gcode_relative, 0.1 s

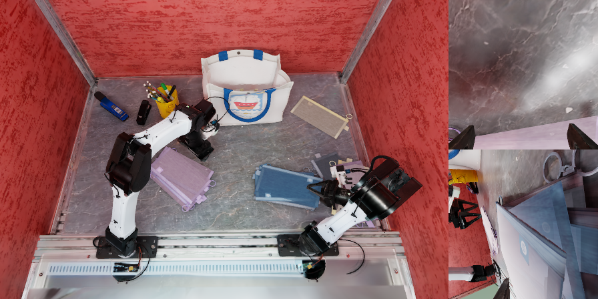R 182 -336 50, 40 79 -46, -22 -40 -89, 30. L 338 78 52, 0 1 -100, -69 -72 -1, 83. Camera -142 -30 982, 47 0 -88, -1 -100 -1

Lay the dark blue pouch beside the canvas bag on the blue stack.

T1 G91 G1 X-5.9 Y-11.2 Z0.6 A-2.4 B1.3 C-0.3 S34.7
T2 G91 G1 X0.1 Y0.2 Z-4.6 A0.0 B0.0 C0.0 S83.3
